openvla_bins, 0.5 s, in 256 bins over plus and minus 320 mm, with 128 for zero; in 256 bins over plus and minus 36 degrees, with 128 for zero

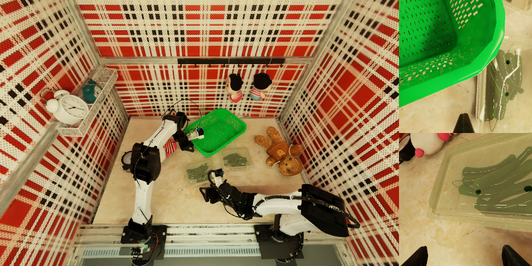R 38 277 814, -64 -7 76, 76 -3 64, 72. L -42 97 913, 47 64 61, 32 52 -79, 0. Camera 880, 1 -64 -77

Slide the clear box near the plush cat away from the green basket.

128 128 128 128 127 128 193 128 128 128 129 127 129 0
